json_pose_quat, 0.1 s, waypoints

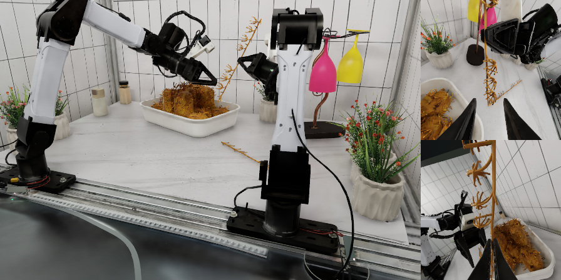R 462 -102 251, 40 89 20, 83 -26 -49, 3. L 415 -22 193, 17 -89 -42, -91 -31 29, 41. Camera -503 -342 385, 87 31 -37, 34 -94 -1
{"right": {"position": [0.462, -0.102, 0.251], "rotation": [0.575, -0.602, -0.195, -0.519], "gripper": 0.003}, "left": {"position": [0.415, -0.022, 0.193], "rotation": [0.405, 0.728, -0.426, 0.354], "gripper": 0.041}}

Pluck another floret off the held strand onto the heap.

{"right": {"rotation": [0.574, -0.603, -0.195, -0.519], "gripper": 0.000}, "left": {"position": [0.413, -0.033, 0.185], "rotation": [0.409, 0.730, -0.427, 0.343], "gripper": 0.042}}
